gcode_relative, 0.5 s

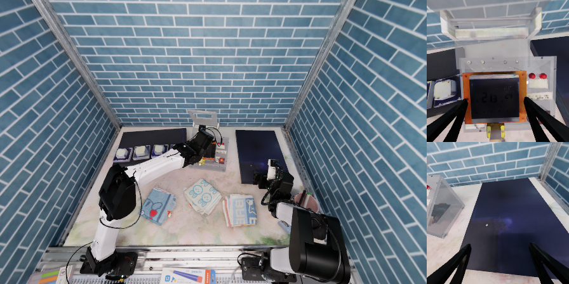R 380 -335 84, 89 10 -45, 6 -99 -11, 94. L 485 -27 142, 75 -8 -66, -11 -99 0, 93. Camera -30 -91 800, 64 1 -77, 3 -100 1

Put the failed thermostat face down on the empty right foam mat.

T2 G91 G1 X0.3 Y0.2 Z-1.4 A0.1 B0.1 C0.2 S93.5
